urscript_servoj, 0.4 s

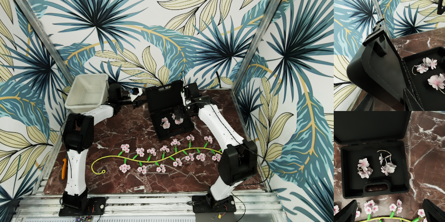R joints 16 95 87 -51 2 3, 405 -190 193, 49 11 -87, 22 -97 0, 93. L joints -14 132 95 21 57 33, 539 27 162, 31 -94 -16, -92 -24 -32, 41. Camera -99 -74 880, 60 -2 -80, -2 -100 1
servoj([0.2870, 1.6547, 1.5116, -0.8889, 0.0398, 0.0539]) # right
rq_move(1) # right
servoj([-0.2463, 2.2981, 1.6618, 0.3612, 0.9882, 0.5735]) # left
rq_move(145) # left

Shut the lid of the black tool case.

rq_move(0) # right
servoj([-0.2884, 2.1893, 1.4657, 0.4357, 0.8864, 0.8773]) # left
rq_move(151) # left
